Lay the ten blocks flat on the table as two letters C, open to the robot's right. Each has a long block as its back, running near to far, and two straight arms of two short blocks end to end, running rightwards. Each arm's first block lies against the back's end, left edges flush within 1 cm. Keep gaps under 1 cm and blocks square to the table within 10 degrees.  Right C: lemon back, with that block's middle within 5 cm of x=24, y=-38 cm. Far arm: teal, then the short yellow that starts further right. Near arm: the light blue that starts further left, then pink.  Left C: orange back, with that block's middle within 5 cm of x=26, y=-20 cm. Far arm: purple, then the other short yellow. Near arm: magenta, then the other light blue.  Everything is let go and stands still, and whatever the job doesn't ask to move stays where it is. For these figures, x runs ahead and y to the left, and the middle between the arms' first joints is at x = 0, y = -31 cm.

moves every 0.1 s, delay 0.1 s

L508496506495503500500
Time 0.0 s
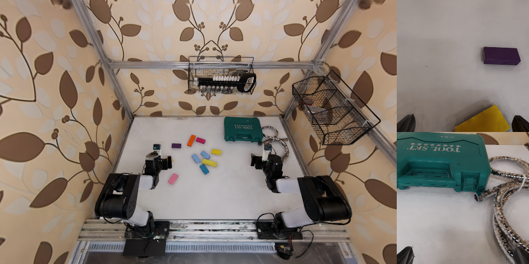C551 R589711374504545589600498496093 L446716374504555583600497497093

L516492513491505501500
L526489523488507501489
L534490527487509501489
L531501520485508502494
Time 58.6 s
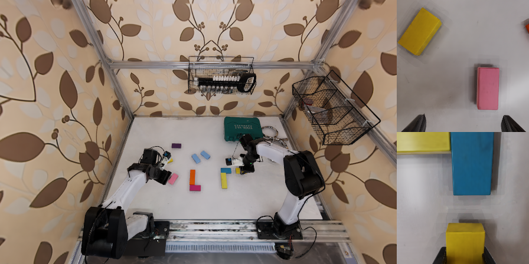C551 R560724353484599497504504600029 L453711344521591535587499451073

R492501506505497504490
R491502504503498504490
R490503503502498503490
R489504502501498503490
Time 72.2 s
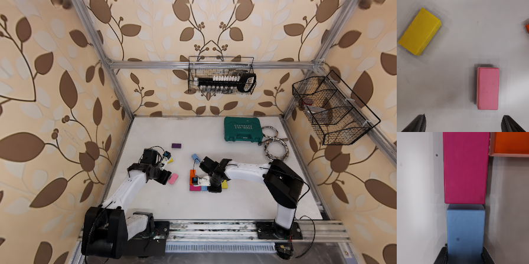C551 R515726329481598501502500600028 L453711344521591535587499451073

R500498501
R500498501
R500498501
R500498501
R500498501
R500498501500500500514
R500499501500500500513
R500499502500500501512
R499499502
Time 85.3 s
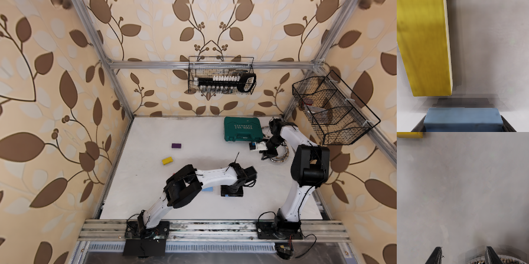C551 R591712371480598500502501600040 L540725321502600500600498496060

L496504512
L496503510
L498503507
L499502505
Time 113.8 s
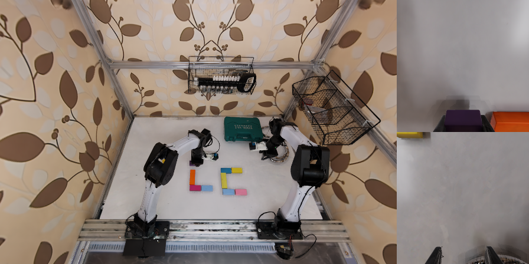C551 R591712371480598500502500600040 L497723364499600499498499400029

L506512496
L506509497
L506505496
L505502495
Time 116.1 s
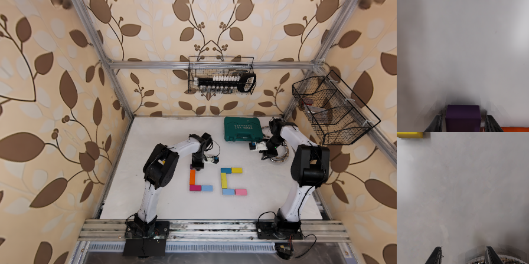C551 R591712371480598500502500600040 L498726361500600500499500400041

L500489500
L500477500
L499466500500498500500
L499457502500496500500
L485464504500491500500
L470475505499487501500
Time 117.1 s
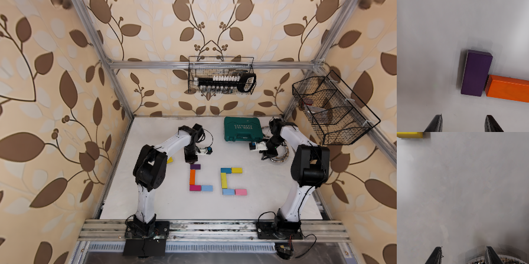C551 R591712371480598500502500600040 L487712364501600501514501401041

L456503509499491501507
L455504512500491501500
L468503510500494500500
L468505509501495500500
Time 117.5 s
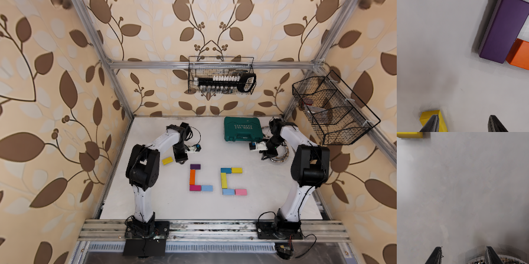C551 R591712371480598500502500600040 L471714367500600499529499404048

L468506509501496500500
L465507509500495500500
L465506510501495500500
L472508508501496500505
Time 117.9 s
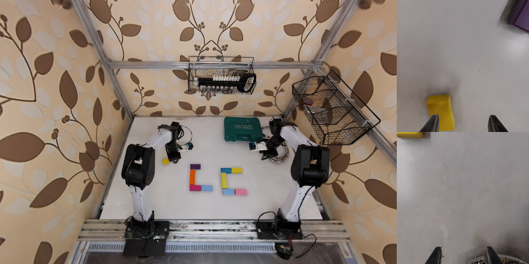C551 R591712371480598500502500600040 L463715369500600499535499406048

L479510505500497501505
L484509505
L486508506500498501500
L486509504
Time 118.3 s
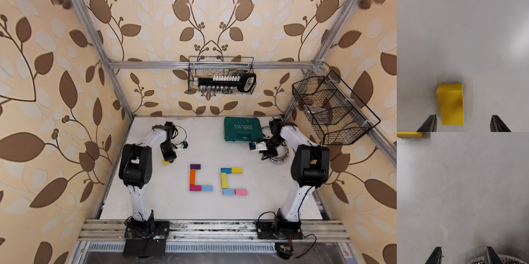C551 R591712371480598500502500600040 L457717371501600500539500408052

L486510503499498501500
L486512502
L487512501498498501500
L488512501
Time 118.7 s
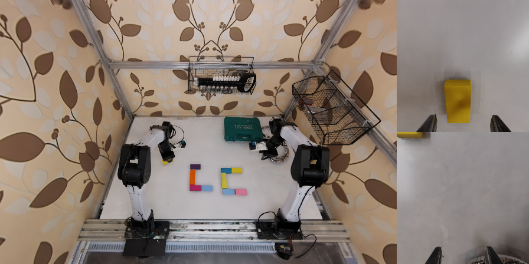C551 R591712371480598500502500600040 L454717372501600501542501409052

L490511501
L492511500
L494510499497500501500
L494511499497500501500
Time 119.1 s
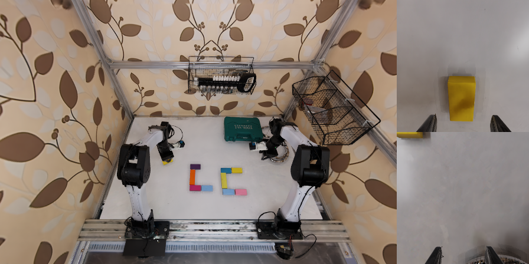C551 R591712371480598500502500600040 L453717372501600502543501410052

L494511498497500501500
L495510498497500501500
L497509498497501501500
L499505499
hold
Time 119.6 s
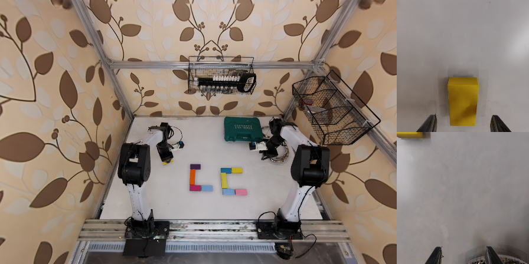C551 R591712371480598500502500600040 L452720372500600500543499410052

hold
hold
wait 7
L500504501
L500508501
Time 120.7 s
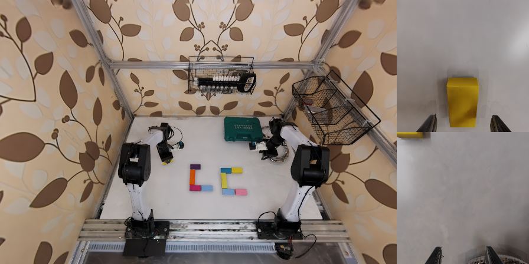C551 R591712371480598500502500600040 L452720372500600499543499409052

L500511501
L499514500
L499516498
L499515498
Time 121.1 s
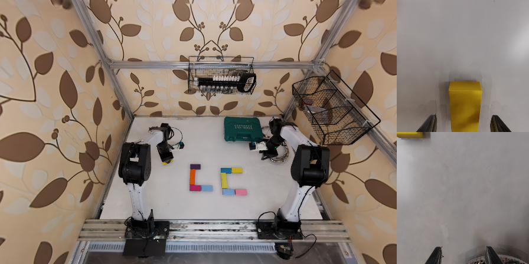C551 R591712371480598500502500600040 L452723372500600500543500409052

L499515499
L499513500
L499510499
L499507499
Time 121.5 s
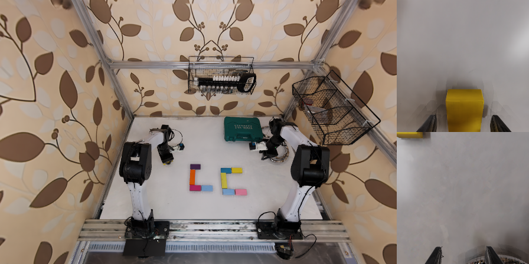C551 R591712371480598500502500600040 L452725372500600500543500409052

L499506498
L499505498
L499505498
L499505498
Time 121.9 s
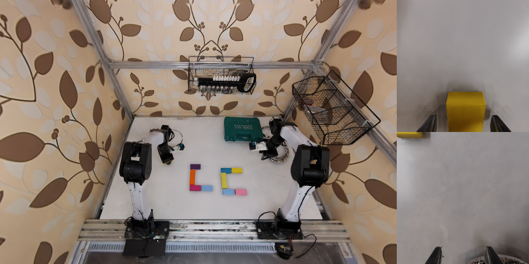C551 R591712371480598500502500600040 L452726372500600500542500409052

L499504499
L499502499
hold
hold
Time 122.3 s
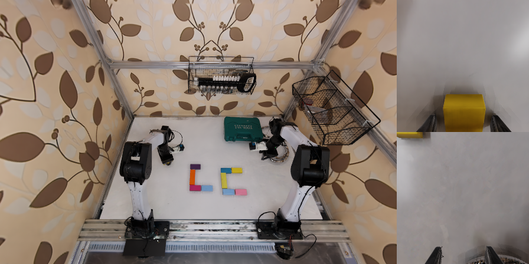C551 R591712371480598500502500600040 L451727372500600499543499409052

hold
L500499500500500500460
L500499500500500500460
L500499500500500500467
L500499500500500500472
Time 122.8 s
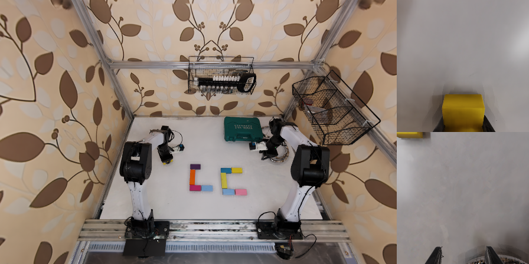C551 R591712371480598500502500600040 L451727372500600499543499409029

L500499500500500500472
L500499500500500500472
L500488500
L500477500
L502465500500501500490
L504455503502503500490
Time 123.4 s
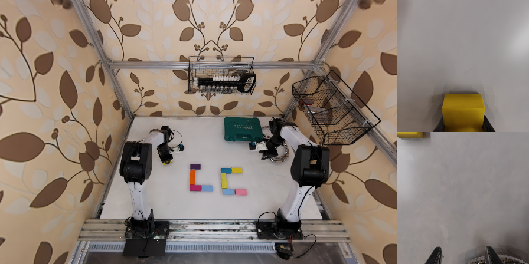C551 R591712371480598500502500600040 L451726371500600497542498410029

L517456500503507500490
L530460496503510500490
L542469492502511500490
L549477491502511499490
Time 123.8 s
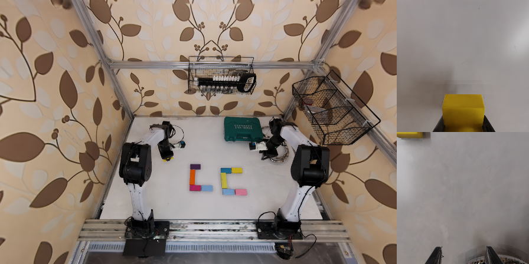C551 R591712371480598500502500600040 L455717371499600498537498407029

L548480492502509499490
L546483494503507499490
L547484496503506499490
L548488495502505499490
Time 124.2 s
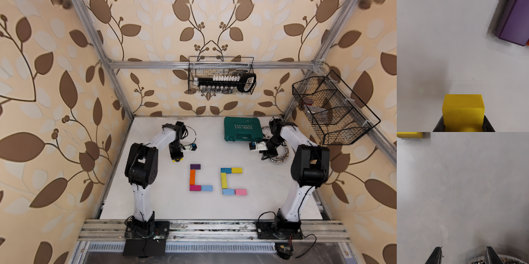C551 R591712371480598500502500600040 L472714368499600499523499403029

L534492496
L534498495500502500490
L536500493499503500490
L544500494500505500490
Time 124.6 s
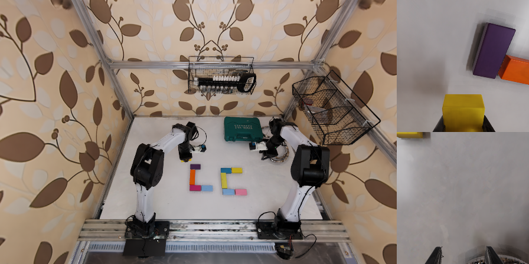C551 R591712371480598500502500600040 L482713367499600499518499402029

L537498495501504499490
L536499494501503499490
L537500494500503499490
L544501496500504499490
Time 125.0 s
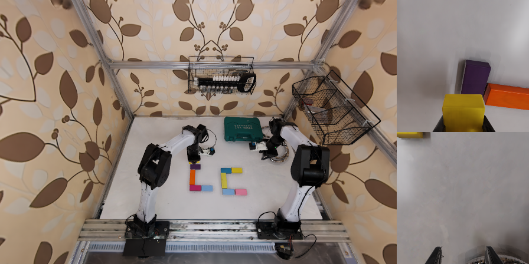C551 R591712371480598500502500600040 L493714365499600499511499401029

L537501495500504499490
L537503492500505500490
L537505492500505500490
L536505495500505499490
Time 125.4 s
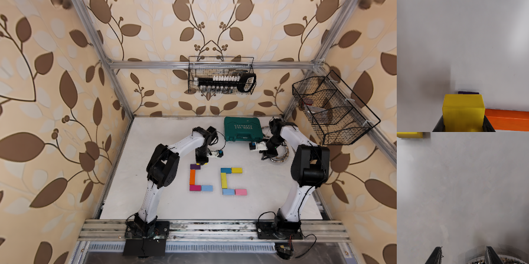C551 R591712371480598500502500600040 L505716363499600500504500400030

L529512494500505500490
L521515494500504500490
L513511497
L510512501
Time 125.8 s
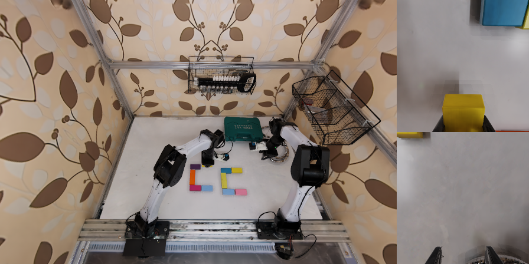C551 R591712371480598500502500600040 L512720362498600498499498400030

L507513501
L505514500
L502515498
L501513499
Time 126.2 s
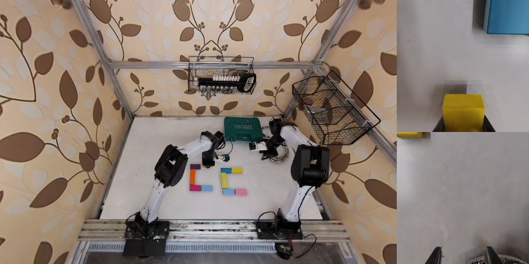C551 R591712371480598500502500600040 L512723362499600499499499400030

L500512499
L501509500
L500504501
L498500502
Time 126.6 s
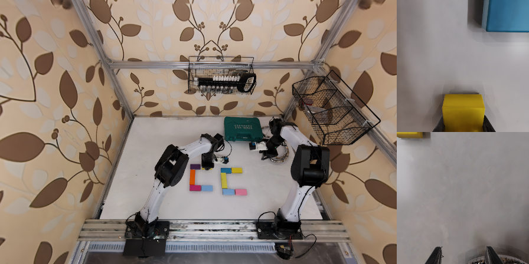C551 R591712371480598500502500600040 L511727361498600499498499400030

L496498502
L496498501
L497498501
L497498501
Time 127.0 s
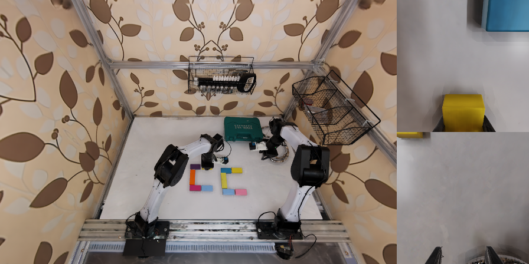C551 R591712371480598500502500600040 L511727361499600499498499400030

L497498501
L497497501
L497497501
L497497501
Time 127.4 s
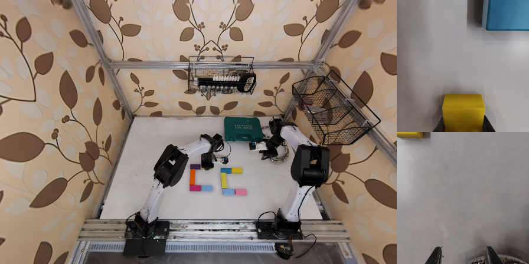C551 R591712371480598500502500600040 L511727361500600499498499400030

L498498500
L500498500
L500498499
L501498499
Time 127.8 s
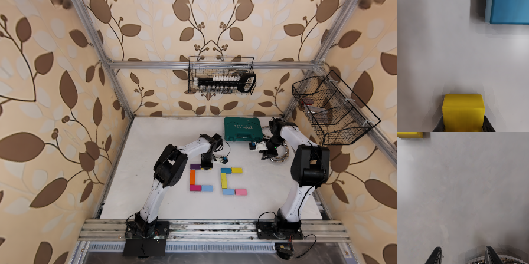C551 R591712371480598500502500600040 L510727361500600499498499400029

L501498499
L501498499
L501498500
L501498499
L501498499
L501498500
L501498499500500500514
L501498500500500500514
L501498500500500499513
L502498501
L503498501
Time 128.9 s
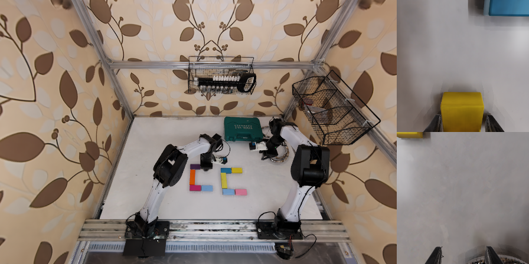C551 R591712371480598500502500600040 L510727361498600499498499400042

L503498501
L503487501
L503476501
L501465501
L501458502
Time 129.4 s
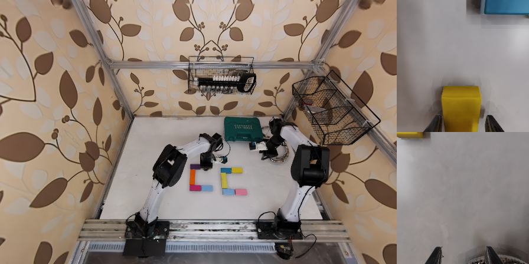C551 R591712371480598500502500600040 L510724361499600499498499400042

L486460499
L472466497
L458476495
L452486494497501502500
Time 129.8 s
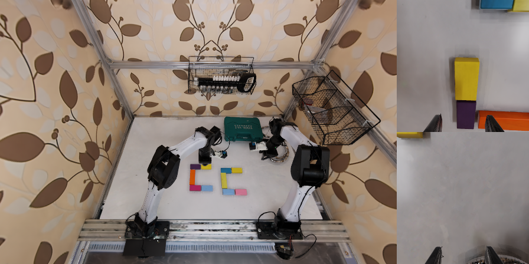C551 R591712371480598500502500600040 L504709362501600503499503400042

L455494493496502502500
L457498494497503501500
L458500495498503500500
L458500496
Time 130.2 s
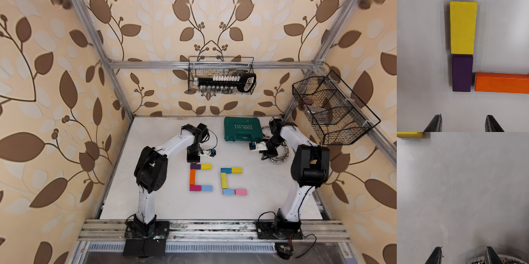C551 R591712371480598500502500600040 L491707360499600500500500400042

L459500499
L460501500500503499500
L460503500500503499500
L460505500500503499500
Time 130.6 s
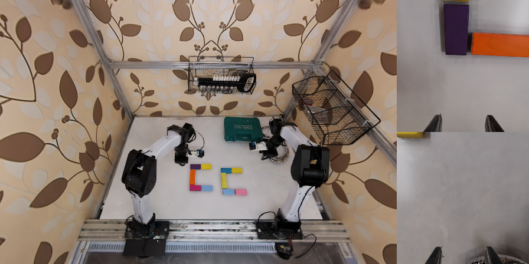C551 R591712371480598500502500600040 L476706359499600499501499400042

L462507500500504499500
L467508500500504499500
L474508501500504499500
L480509501501504499500
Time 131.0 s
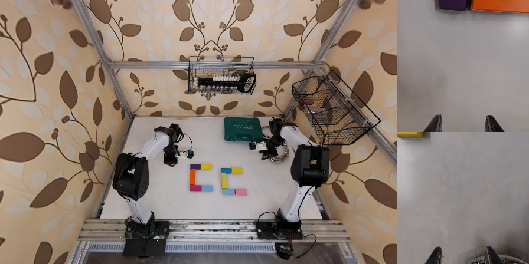C551 R591712371480598500502500600040 L462707358499600499501499400042

L485510502501504499500
L487510502500503499500
L490509503
L491508502
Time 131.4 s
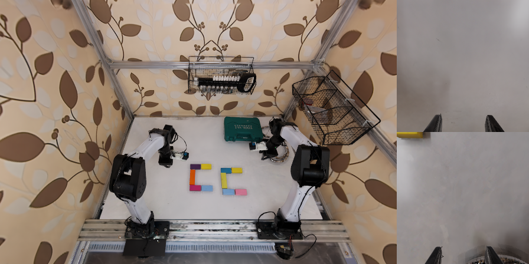C551 R591712371480598500502500600040 L457709358499600499499499400042

L492508501
L492508500
L492508501
L494507501
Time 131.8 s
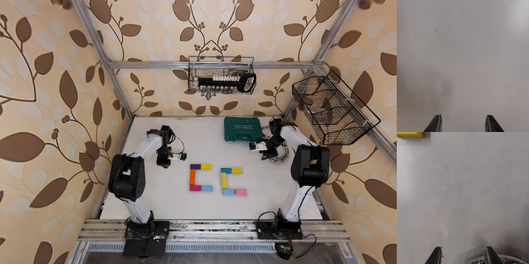C551 R591712371480598500502500600040 L454710358499600499499499400042

L497505501
L499504501
L500504501
L500504500
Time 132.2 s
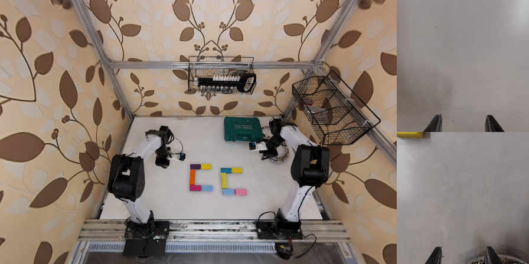C551 R591712371480598500502500600040 L453711358499600499498499400042

L500504500
L500504500
L500503500
L500502500
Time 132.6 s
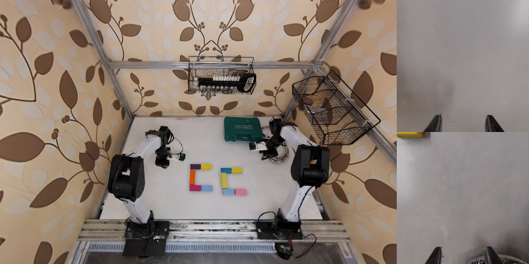C551 R591712371480598500502500600040 L453711358499600500498500400042

L501502499
L501502499
L501502499
hold
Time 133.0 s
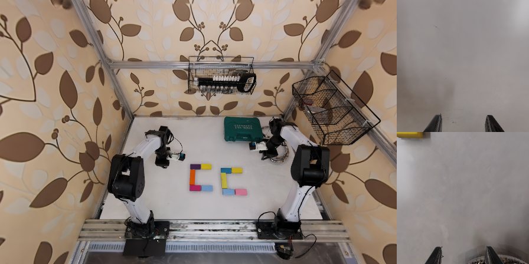C551 R591712371480598500502500600040 L453711358500600500498500400042

hold
hold
hold
hold
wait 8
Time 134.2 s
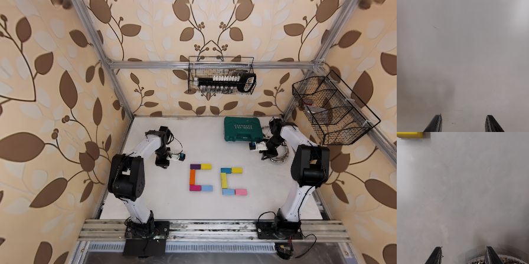C551 R591712371480598500502500600040 L453711358500600499498499400042

hold
hold
